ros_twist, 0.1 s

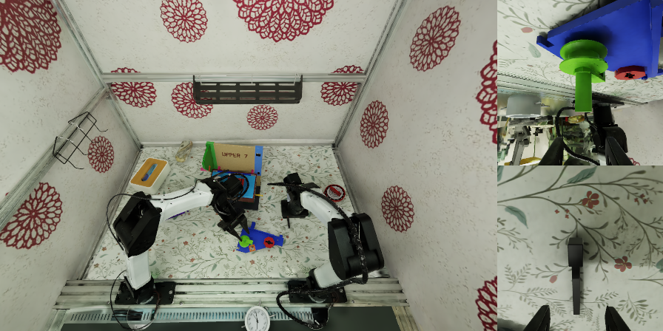R 280 -243 60, 19 1 -98, 0 -100 -1, 42. L 174 -42 109, -46 -52 -72, 69 -72 7, 33. Camera -130 -64 879, 64 0 -77, -1 -100 0

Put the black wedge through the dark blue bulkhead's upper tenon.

right_twist: {linear: {x: 0.009, y: 0.002, z: -0.051}, angular: {x: -0.02, y: 0.01, z: 0.00}}
right_gripper: {position: 0.042}
left_twist: {linear: {x: 0.000, y: 0.000, z: 0.000}, angular: {x: 0.00, y: 0.00, z: 0.00}}
left_gripper: {position: 0.034}
